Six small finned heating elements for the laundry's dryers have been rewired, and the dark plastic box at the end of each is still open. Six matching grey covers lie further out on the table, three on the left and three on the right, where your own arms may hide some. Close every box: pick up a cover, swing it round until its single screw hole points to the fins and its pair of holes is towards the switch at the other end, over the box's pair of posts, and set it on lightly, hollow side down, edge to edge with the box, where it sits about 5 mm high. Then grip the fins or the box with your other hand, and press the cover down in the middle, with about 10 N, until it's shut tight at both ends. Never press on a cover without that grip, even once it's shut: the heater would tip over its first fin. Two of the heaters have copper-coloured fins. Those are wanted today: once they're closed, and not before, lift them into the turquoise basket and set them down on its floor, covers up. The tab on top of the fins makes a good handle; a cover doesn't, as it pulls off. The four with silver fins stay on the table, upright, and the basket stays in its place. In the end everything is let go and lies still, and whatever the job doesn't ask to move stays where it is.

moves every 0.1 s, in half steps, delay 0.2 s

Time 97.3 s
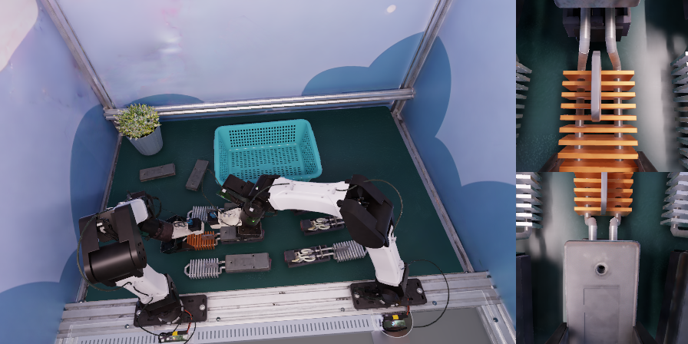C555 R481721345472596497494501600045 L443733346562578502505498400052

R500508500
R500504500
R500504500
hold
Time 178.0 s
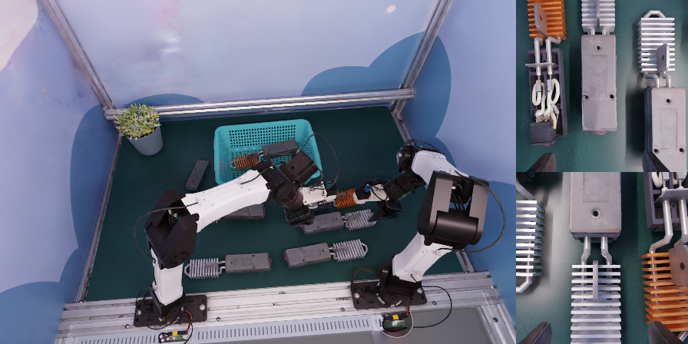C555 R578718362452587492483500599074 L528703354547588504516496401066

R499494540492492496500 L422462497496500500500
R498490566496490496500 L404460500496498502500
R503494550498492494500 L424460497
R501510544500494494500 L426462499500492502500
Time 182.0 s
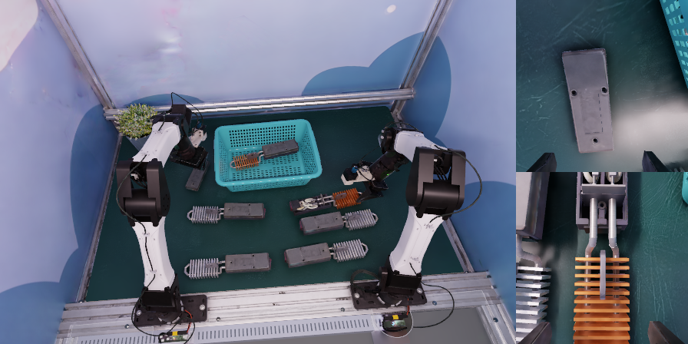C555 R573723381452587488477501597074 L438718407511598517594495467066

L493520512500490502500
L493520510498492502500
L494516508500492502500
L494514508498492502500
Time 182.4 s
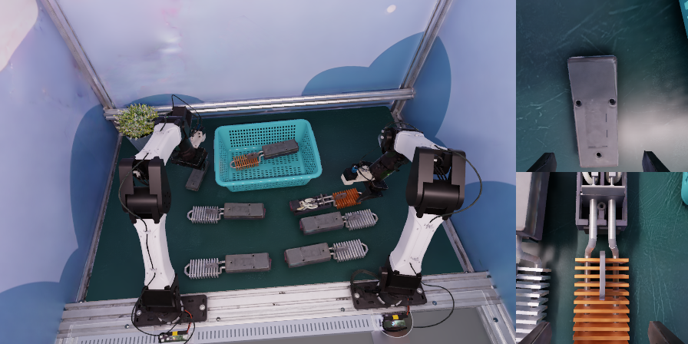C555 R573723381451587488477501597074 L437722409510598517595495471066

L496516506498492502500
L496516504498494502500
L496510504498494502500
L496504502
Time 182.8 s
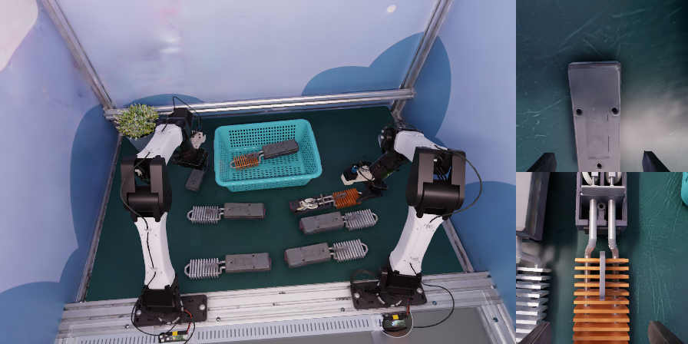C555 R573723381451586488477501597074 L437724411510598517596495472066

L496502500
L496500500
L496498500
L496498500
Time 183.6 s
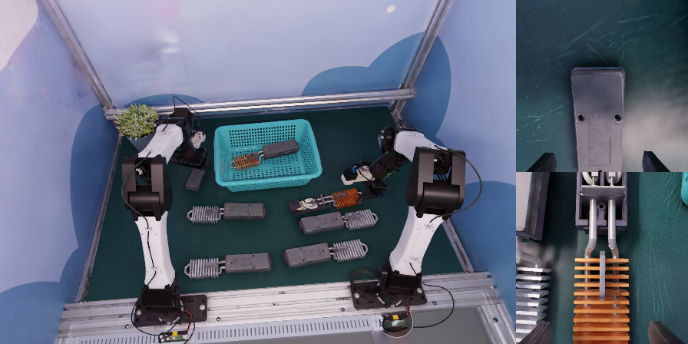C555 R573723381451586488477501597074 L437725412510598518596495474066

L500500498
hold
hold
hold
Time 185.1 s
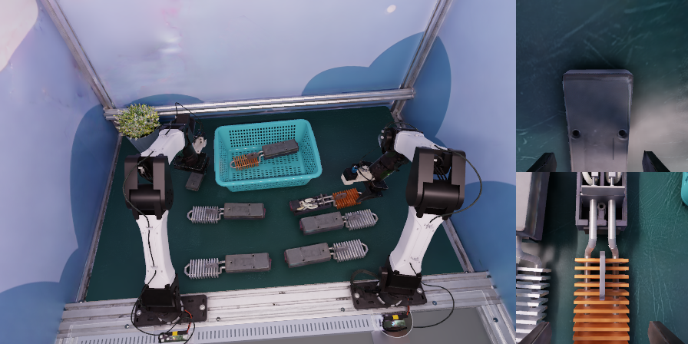C555 R573723381451586488477501597074 L437732411509598517597495475066

L498518498
L498514498
L498512498
L498512496
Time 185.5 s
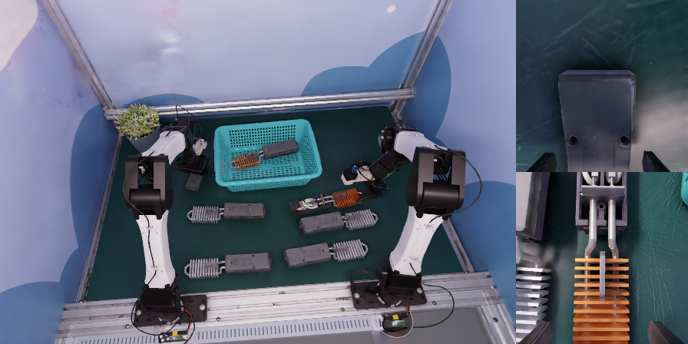C555 R573723381451586488477501597074 L437733411509598517597495475066

L498512496
L498510496
L498506498
hold
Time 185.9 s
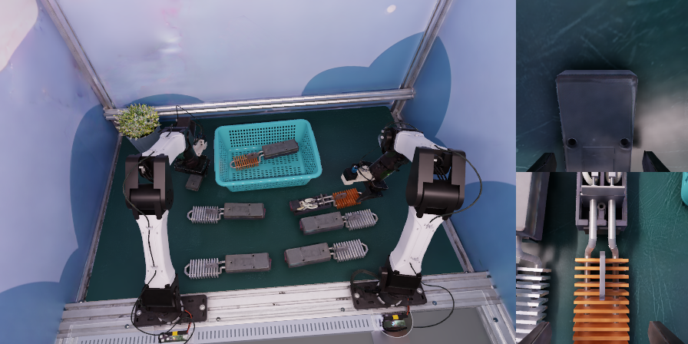C555 R573723381451586488477501597074 L437734411509598517597495475066

hold
hold
hold
L500498500498500500465
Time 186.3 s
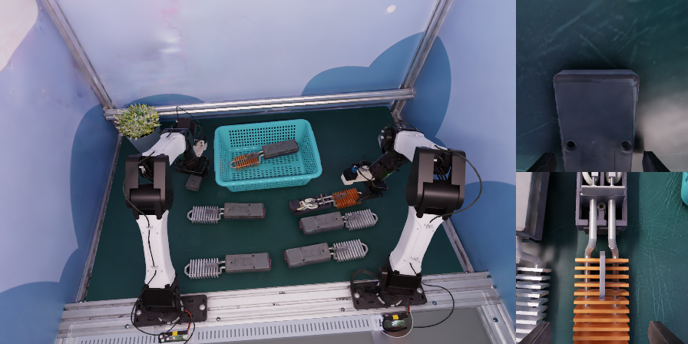C555 R573723381451586488477501597074 L437735411509598518597495475066

L500500500498500500465
L500498500498500500480
L500498500498500500487
L500498500498500500487
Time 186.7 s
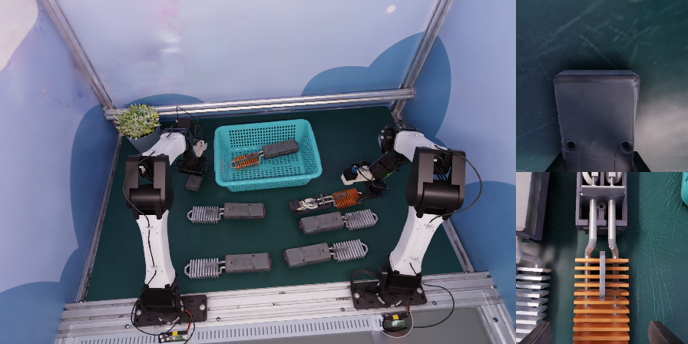C555 R573723381451586488477501597074 L437735411509598518597495475045

L500498500500500500487
L496486494500492502490
L493474490498486502490
L491470487500472500490
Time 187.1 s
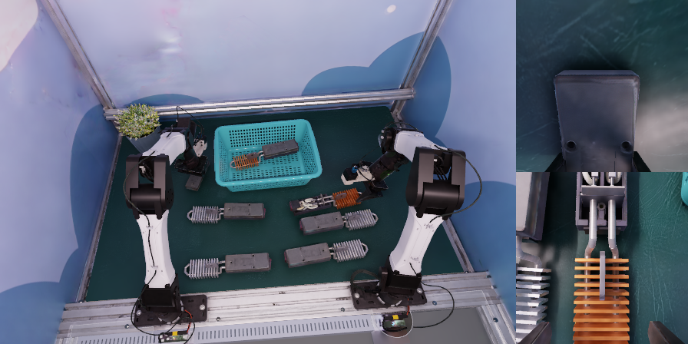C555 R573723381451586488477501597074 L437735411509598517597495475045

L491466487502458500490
L491462487502450500490
L491460483502446502490
L491458481504444502490
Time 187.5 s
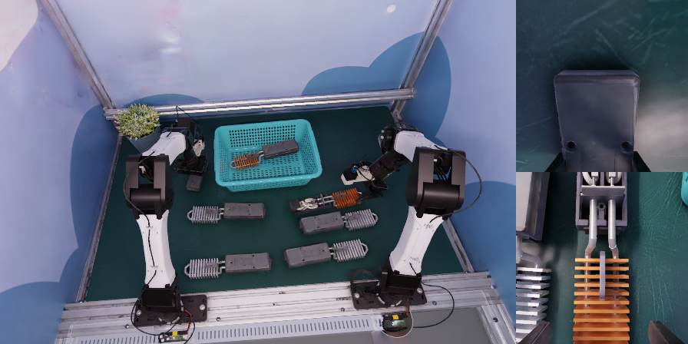C555 R573723381451586488477501597074 L436735410507598517599495486045

L493454484506442500490
L495454484508442501490
L497454486508442501490
L495458484508444501490
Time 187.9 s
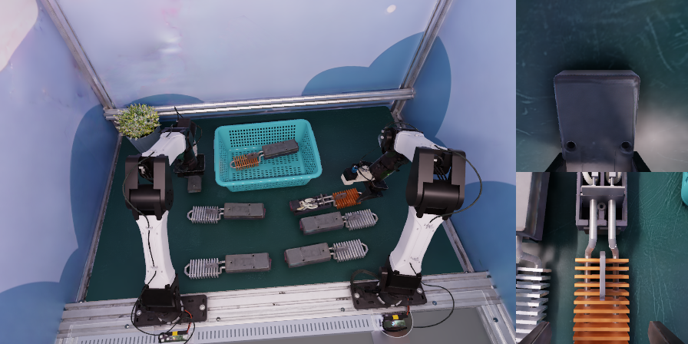C555 R573723381451586488477501597074 L435734408502599515599496513045

L495460482508444501490
L493464480508444501490
L493464482508442503490
L495466484510442503490
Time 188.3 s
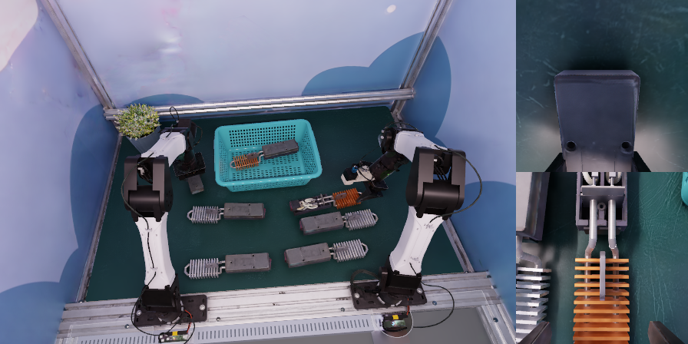C555 R573723381451586488477501597074 L434733406498599515592496538045

L495470484510442503490
L493472482508444503490
L493472484508444503490
L493474486508444503490
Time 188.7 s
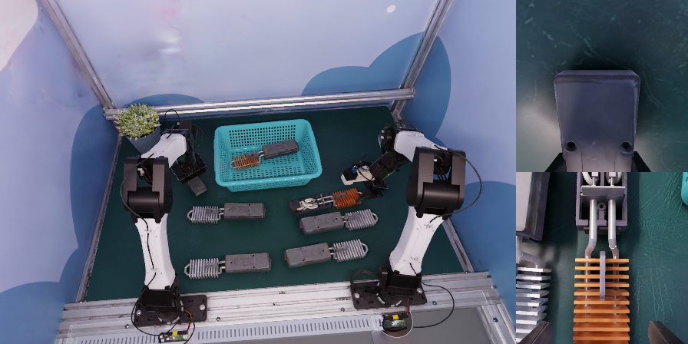C555 R573723381451586488477501597074 L434733403494599514579496561045

L493478482508442503490
L493480482508442503490
L493482482506442502490
L495482486506444502490
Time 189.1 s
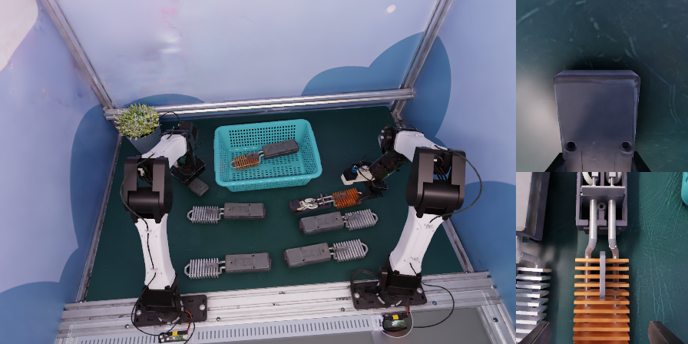C555 R573723381451586488477501597074 L433734401490599512560496580045

L495484484506444502490
L495490486504444504490
L495494486504442504490
L497500488502442504490
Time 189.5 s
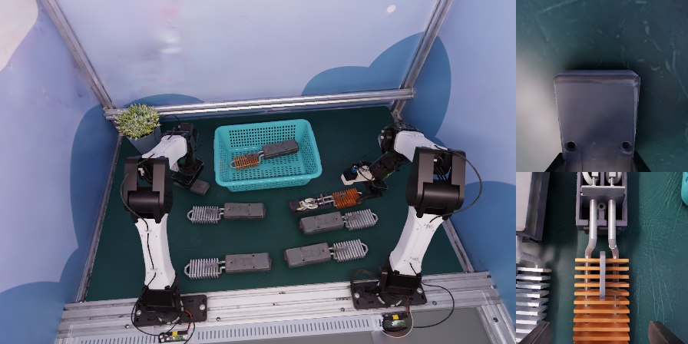C555 R573723381451586488477501597074 L433734400488599510537495593045

L499504490502442502490
L499504492500458504490
L499504490498474502490
L501504486496486502490
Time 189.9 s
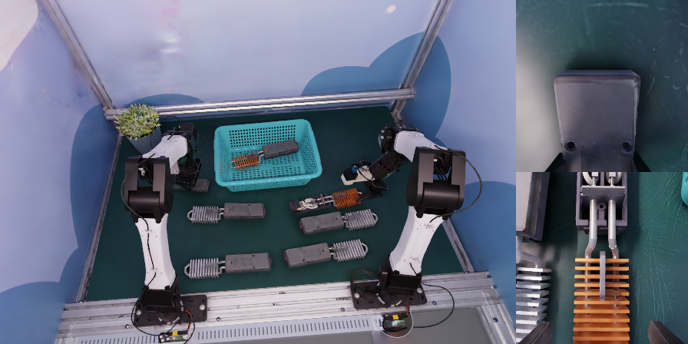C555 R573723381451586488477501597074 L432734401485598509512492599045

L501504484494492502490
L501504484494496502490
L501504484494496502490
L501504486494498502490
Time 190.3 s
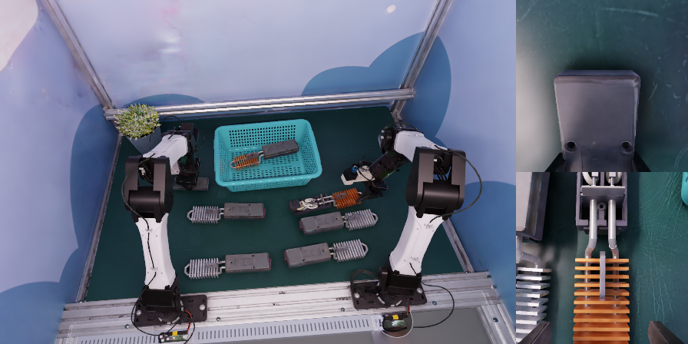C555 R573723381451586488477501597074 L432734401484598509504491600045

L501504488
L501502492
L500502494
L500502496
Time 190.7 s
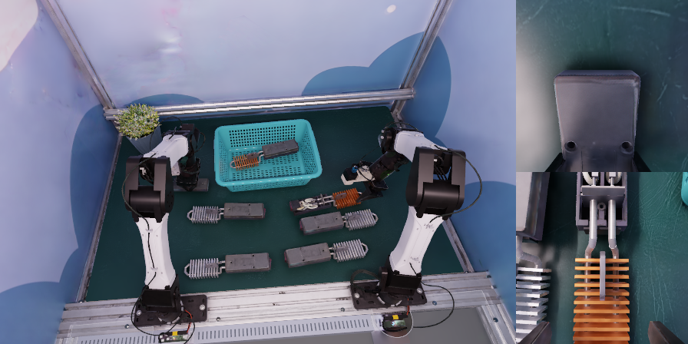C555 R573723381451586488477501597074 L432735400483598507503493600045

hold
hold
hold
L500502496500500500523
L500502494498500500523
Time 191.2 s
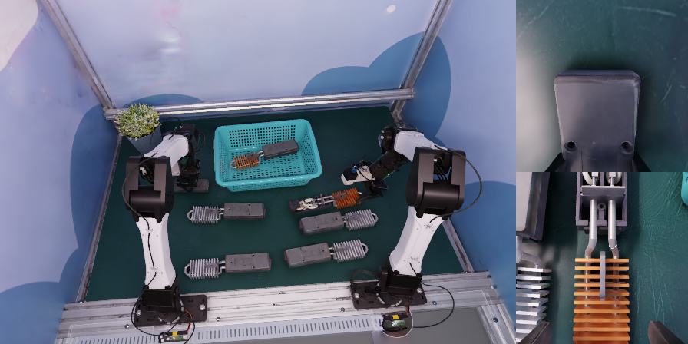C555 R573723381451586488477501597074 L432735399483598506503494600045

L503486492496500498517
L504466494
L506442496499500490500
L508420504501500484500
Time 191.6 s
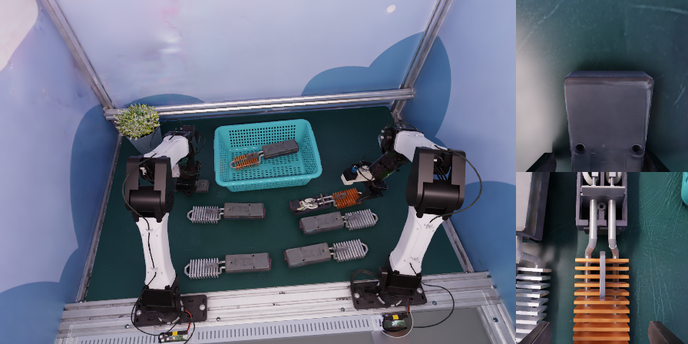C555 R573723381451586488477501597074 L432735397483598503503497600066

L505404508505500480500
L504398504505500478500
L494394508509500481500
L491386515513502481500
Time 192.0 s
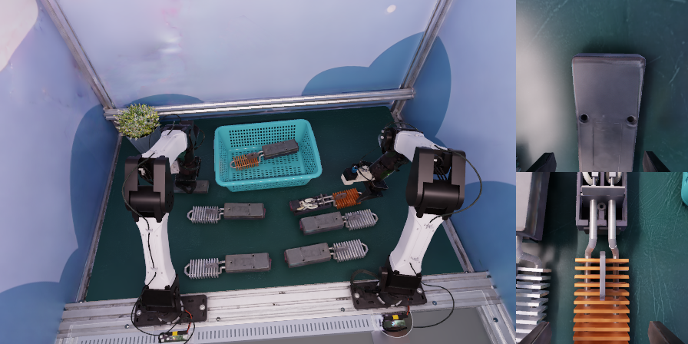C555 R573723381451586488477501597074 L434729397489599500502500600066

L493406516515548487500
L495428510513592491500
L496450502508630495500
L496458506508648497500
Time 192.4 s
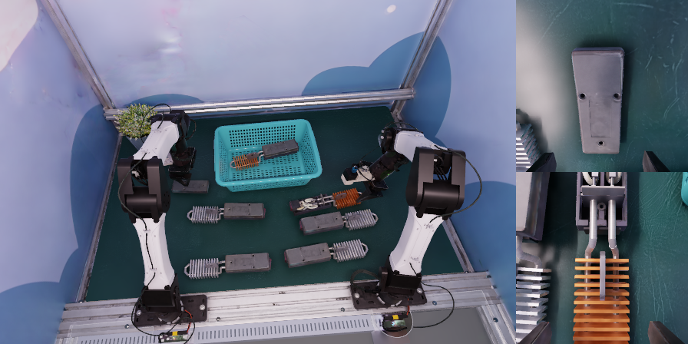C555 R573723381451586488477501597074 L434720398496600502511499599066

L493458510510656497500
L493460514512662497500
L493458516512664495500
L495458518514664495500
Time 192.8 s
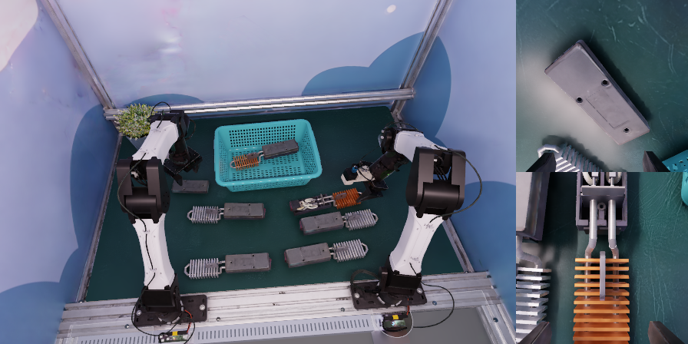C555 R573723381451586488477501597074 L434719396501600500570500571066

L495460518514666495500
L493460520514666495500
L493460520514666497500
L493460520516666497500
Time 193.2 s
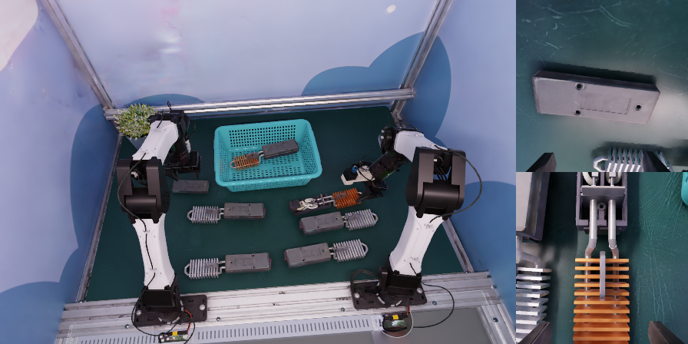C555 R573723381451586488477501597074 L433719395504600497600496501066

L493460520516666497500
L493460520516666497500
L493460520516666497500
L495460520516666495500
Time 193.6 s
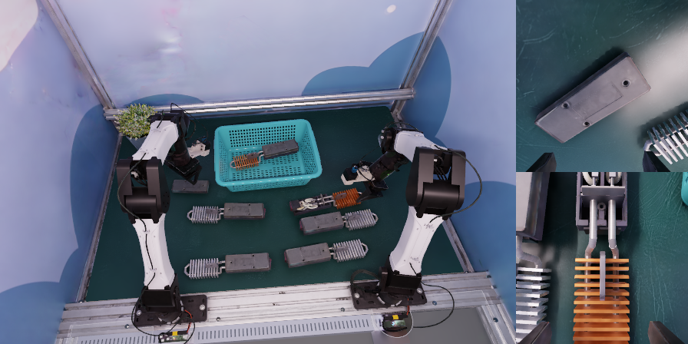C555 R573723381451586488477501597074 L432719395504600493571492430066

L497470520519620481500
L499482522522576465500
L503492522521538451500
L509500523520520443500
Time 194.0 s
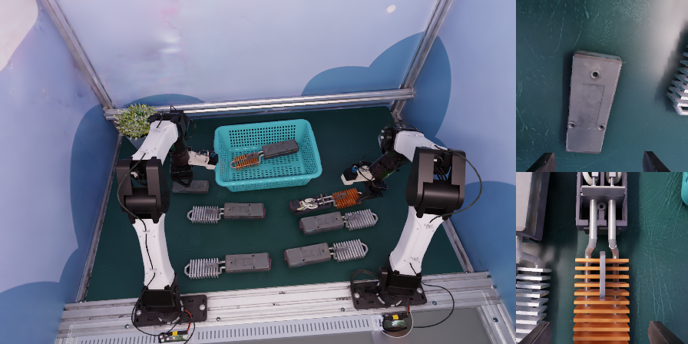C555 R573723381451586488477501597074 L432719396505599490510490401066

L515500523520512445500
L519502523517510449500
L517506521515508457500
L513508521512506463500
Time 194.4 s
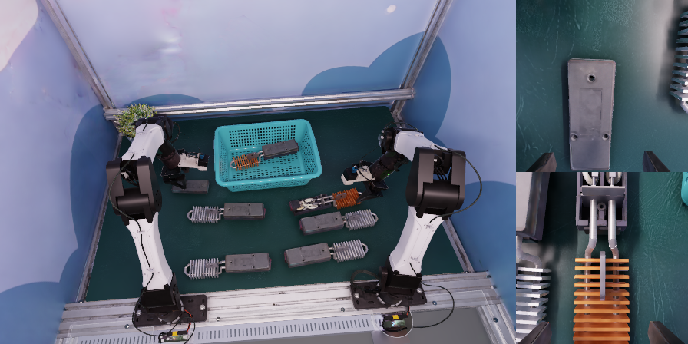C555 R573723381451586488477501597074 L431721396525596492500492400066

L509506519510504469500
L507504516510504471500
L503504516512502473500
L503498516512502475500
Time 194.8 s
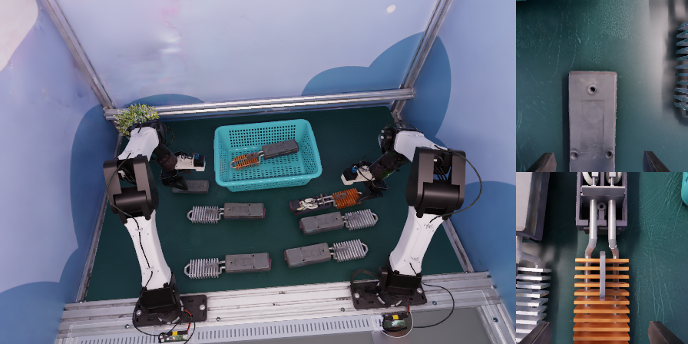C555 R573723381451586488477501597074 L432725396539592492497492400066

L503494516511502481500
L503490516511502485500
L505488516511502489500
L503486516511500491500
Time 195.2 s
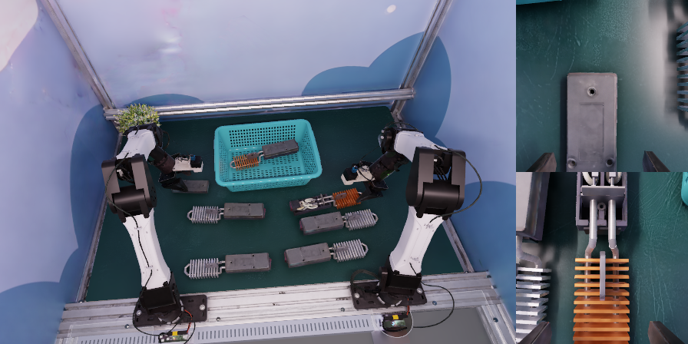C555 R573723381451586488477501597074 L432726396545589491496492400066

L501486516511500491500
L499486516510500493500
L499488514508500495500
L499490512506500498500
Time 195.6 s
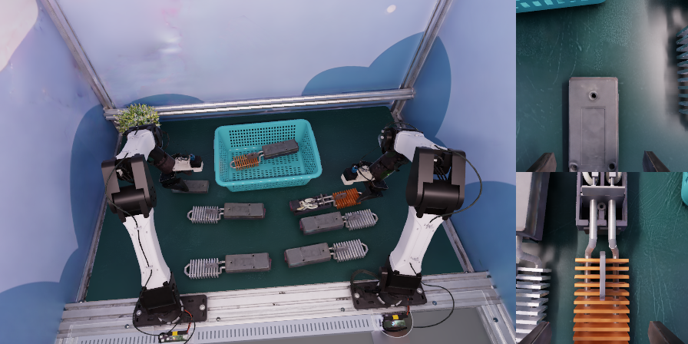C555 R573723381451586488477501597074 L433726397548587492495494400066

L501492508
L500496504
hold
hold
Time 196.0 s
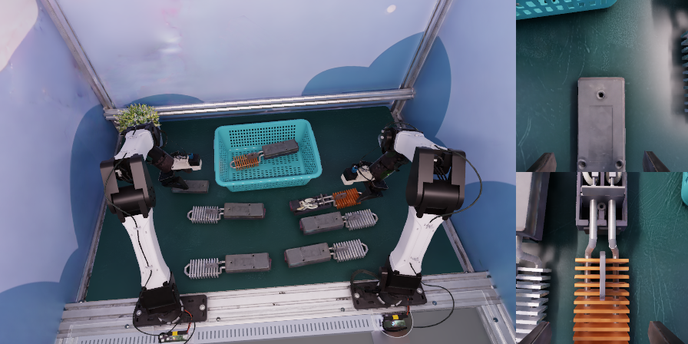C555 R573723381451586488477501597074 L433725398550586495495497400066

hold
R500516502 L502512500
R502528504 L502522500502500500500
R502538506 L502530498
R501542510 L504534494
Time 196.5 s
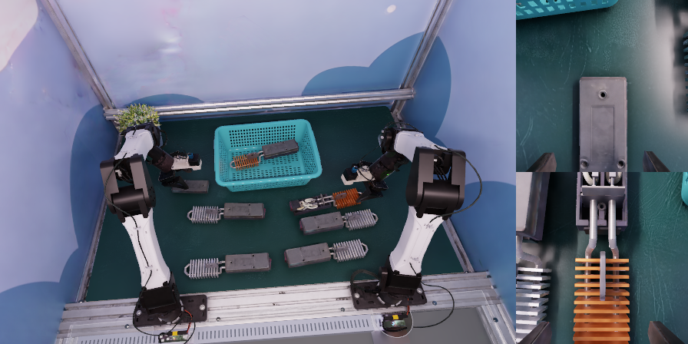C555 R572723381451586488477501597074 L433725399550587496495498400066

R501542510502500500500 L504530496500502500500
R501538508 L504528494
R502534504 L504532492
R500534504 L505534488494502500500
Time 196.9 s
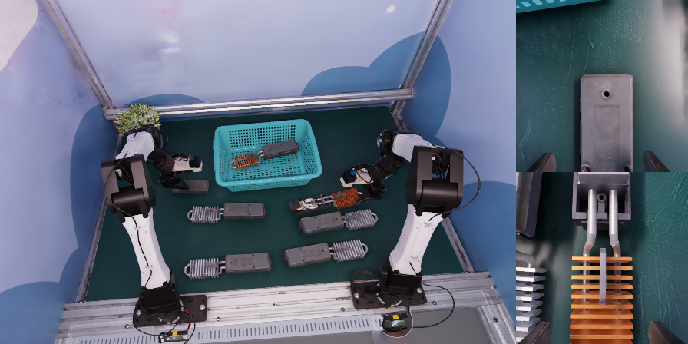C555 R573727381451586488477501597074 L433728400549587497495500400066

R500534504498500500500 L505534490494502500500
R500534504 L505534488492502499500
R502528504 L505530486492500499500
R502520504 L505526486492500499500
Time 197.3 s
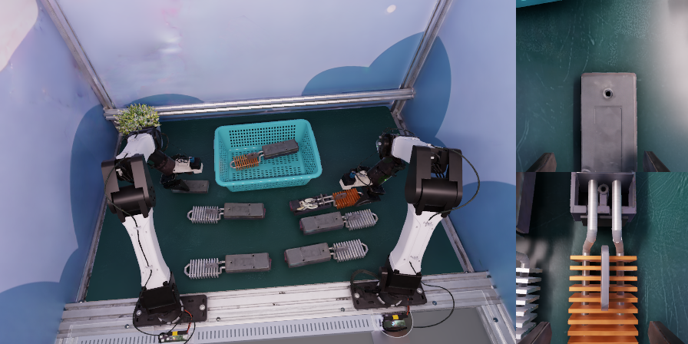C555 R572730381451586488477501597074 L432730400549587498495501400066

R502516502 L505522486494500500500
R500516502 L505520486494500500500
R500516502 L505520486492500499500
R500516502 L505516486494500500500
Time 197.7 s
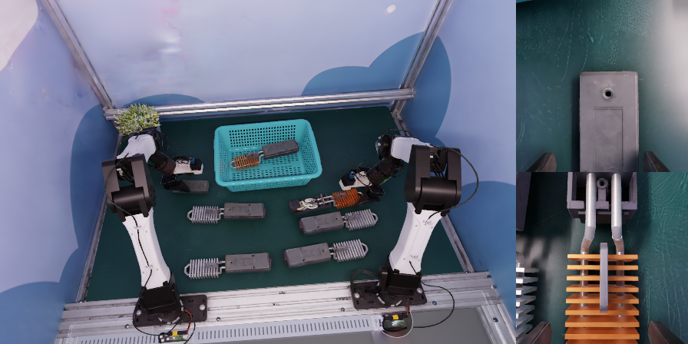C555 R573731381451586488477501597074 L432732400549587498495500400066

R500514500 L505514490494500500500
R500510500 L503512490
R500504502 L500506496
R502502502
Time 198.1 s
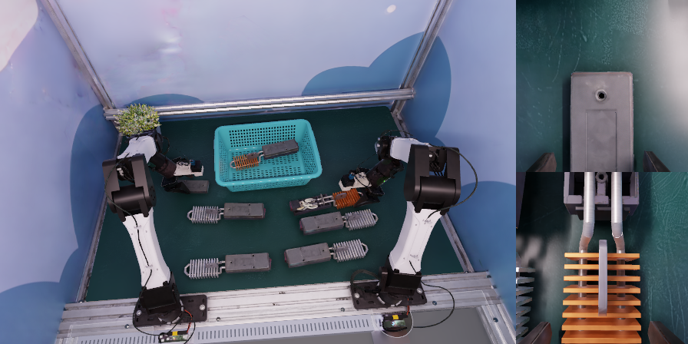C555 R573732381451586487477501597074 L433733399550587496495499400066

hold
hold
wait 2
R500498500500500500462 L500500498498500500464
R500498500500500500462 L500500498498500500464
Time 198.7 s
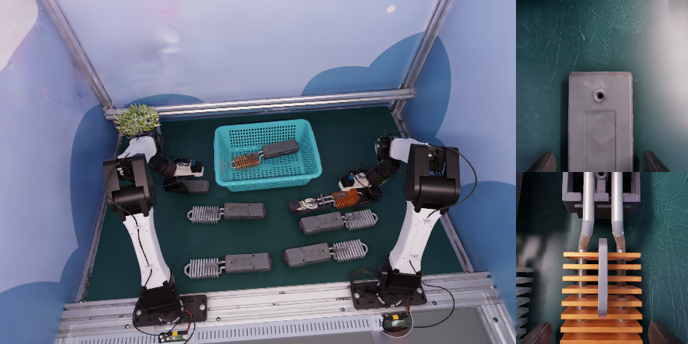C555 R573733381451586487477501597074 L433734398550587496495498400066

R500498500500500500479 L500500498498500500481
R500498500500500500485 L500500498500500500487
R500498500500500500484 L500500498500500500487
R500498500500500500484 L500500498500500500487
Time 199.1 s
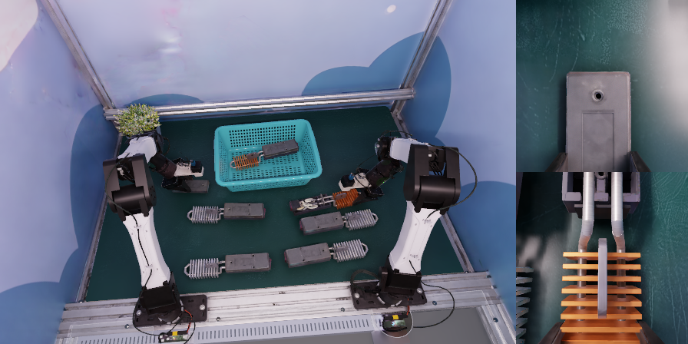C555 R573733381451586487477501597053 L433734398550587496495498400045

L497474484496500500490
L494448470492500499490
L496448472492500499490
L492422475
L485398481506496502490
L481380485510496503490
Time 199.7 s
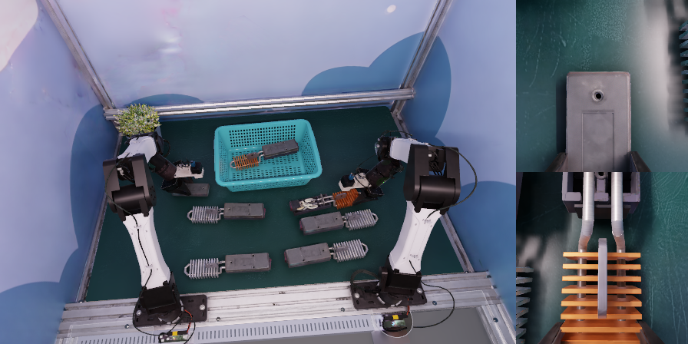C555 R573733381451586487477501597053 L434733394551585489495490401045

L485370483514494503490
L495372480514494503490
L504380470510494503490
L520386469510494503490
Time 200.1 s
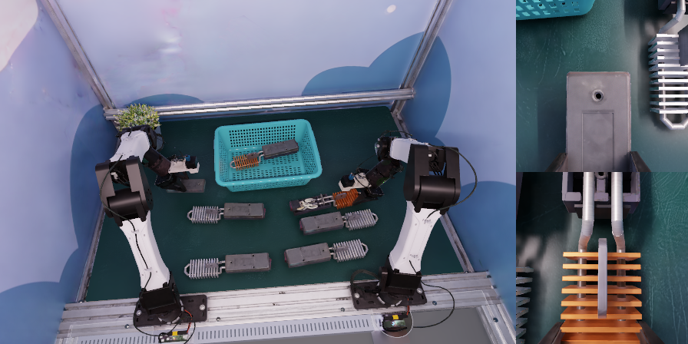C555 R573733381451586487477501597053 L432720391551585491497491400045

L532390468510492503490
L542396471510492501490
L558408466510492501490
L569420462508492501490
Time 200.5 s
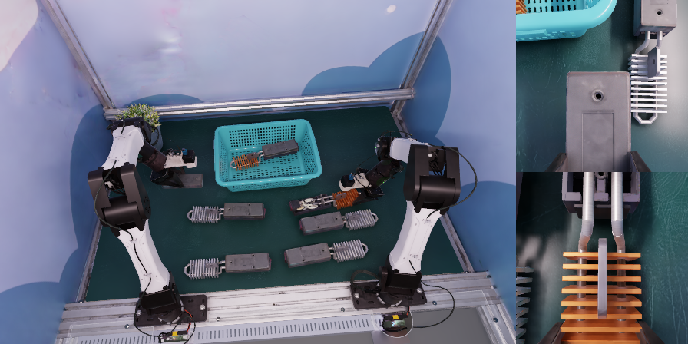C555 R573733381451586487477501597053 L434707387550586494500494400045

L573428463508492499490
L574432467508490499490
L574434469508488497490
L576438469508488497490
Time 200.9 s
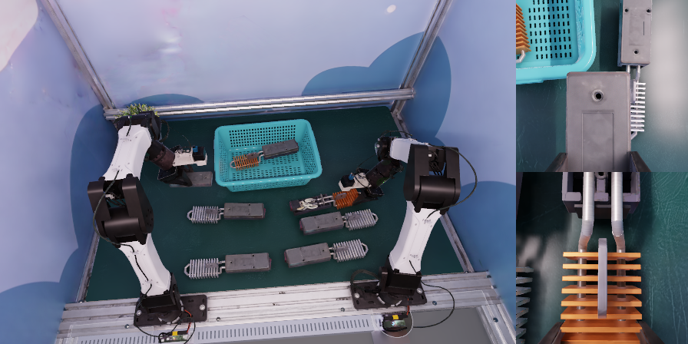C555 R573733381451586487477501597053 L444697381549587496501495400045

L582444475512488497490
L585450483514488497490
L587454489514486497490
L586464499516486495490
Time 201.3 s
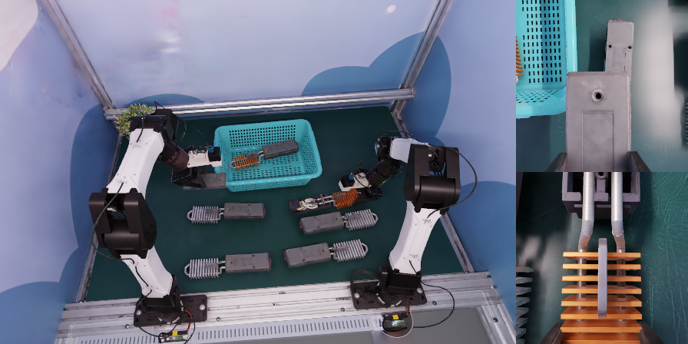C555 R573733381451586487477501597053 L457691375549587497504494400045

L586474505516484495490
L586480509518484495490
L559478518518486497490
L559482524520486495490
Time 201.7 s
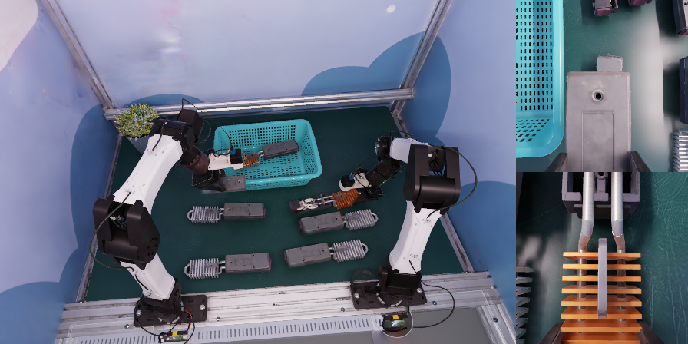C555 R573733381451586487477501597053 L472690371550587497506493400045

L564488526518486495490
L579498525518486495490
L565492524518490493490
L562500530516488493490
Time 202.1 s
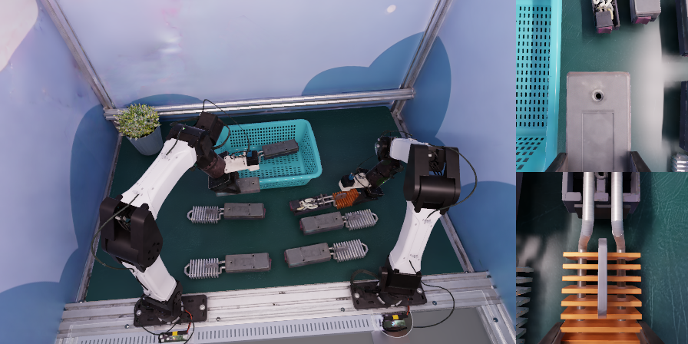C555 R573733381451586487477501597053 L480691370549587499510494401045

L568508532514486495490
L582518533512486495490
L596520528510490495490
L594516532512488495490
